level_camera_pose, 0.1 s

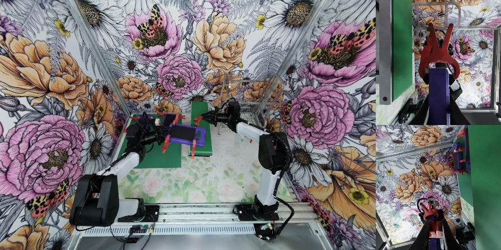R 97 554 541, -97 11 20, 7 98 -21, 18. L -85 521 403, 92 0 40, 0 -100 -1, 22. Camera 796, 0 76 65, 100 0 0
R524638385403511520507598479018 L479630351592500540500400499022

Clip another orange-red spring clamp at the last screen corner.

R526630382400501506501600499000 L479630351592500540500400500000
